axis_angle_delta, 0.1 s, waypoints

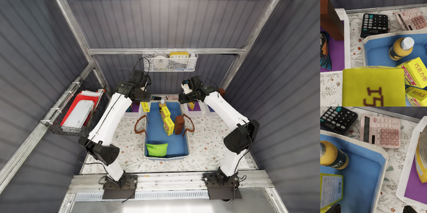R 470 -118 241, 56 21 -80, 30 -95 -5, 63. L 416 152 323, 62 -9 -78, -11 -99 2, 35. Camera -50 61 797, 63 -1 -77, -2 -100 -1

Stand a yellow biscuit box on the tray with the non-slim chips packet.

right position: -1.2 2.8 0.1; rotation: -0.35 -0.90 -0.28 1.6; gripper: 6.2
left position: 3.3 2.7 0.8; rotation: -0.37 -0.60 -0.71 1.8; gripper: 2.8
